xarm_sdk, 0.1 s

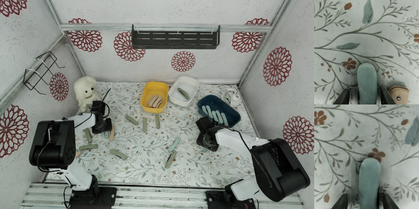R 263 -245 15, 29 -16 -94, -46 -89 1, 46. L 343 333 14, 32 10 -94, 28 -96 -1, 39. Camera -102 6 792, 63 3 -77, 3 -100 -1
right.set_servo_cartesian([263.3, -244.6, 14.5, 179.2, -19.3, -27.4])
right.set_gripper_position(410)
left.set_servo_cartesian([343.1, 332.9, 14.3, -179.6, -19.6, 16.1])
left.set_gripper_position(349)

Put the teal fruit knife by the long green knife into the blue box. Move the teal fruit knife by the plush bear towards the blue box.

right.set_servo_cartesian([262.4, -245.6, 14.3, 179.3, -19.3, -27.5])
right.set_gripper_position(3)
left.set_servo_cartesian([342.3, 332.9, 13.5, -179.5, -19.6, 16.1])
left.set_gripper_position(0)
